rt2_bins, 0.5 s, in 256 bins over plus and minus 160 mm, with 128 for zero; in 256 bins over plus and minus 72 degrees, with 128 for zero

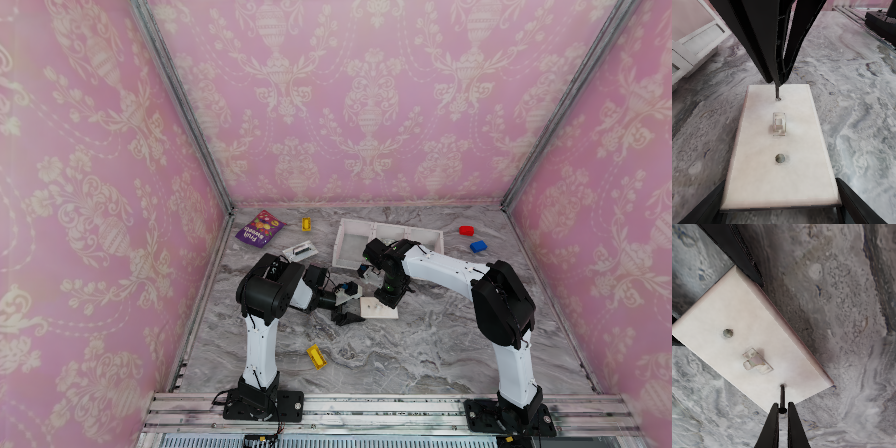R 281 -29 60, -1 0 -100, 82 -58 -1, 5. L 277 55 17, -1 -93 -37, -100 1 2, 70. Camera -134 88 897, 65 5 -76, 5 -100 -3

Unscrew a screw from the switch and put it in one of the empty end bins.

0 153 112 155 135 120 138 255 128 128 130 129 128 128 123
